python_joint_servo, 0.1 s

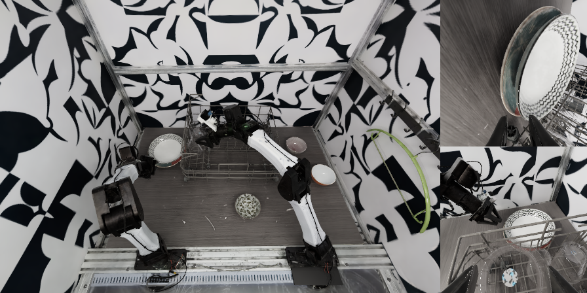R joints 37 134 135 -33 -41 -19, 443 147 267, 14 90 -40, 98 -18 -5, 68. L joints 24 97 59 -15 26 -60, 408 390 88, 63 -22 -74, 72 -19 67, 21. Camera -120 67 885, 63 -1 -78, -2 -100 0
right.servo_j([0.639, 2.344, 2.359, -0.572, -0.714, -0.335])
right.gripper.move(0.068)
left.servo_j([0.415, 1.693, 1.022, -0.267, 0.451, -1.050])
left.gripper.move(0.021)

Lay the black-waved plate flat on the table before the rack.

right.servo_j([0.640, 2.351, 2.367, -0.583, -0.718, -0.336])
right.gripper.move(0.027)
left.servo_j([0.416, 1.700, 1.048, -0.277, 0.421, -1.052])
left.gripper.move(0.022)
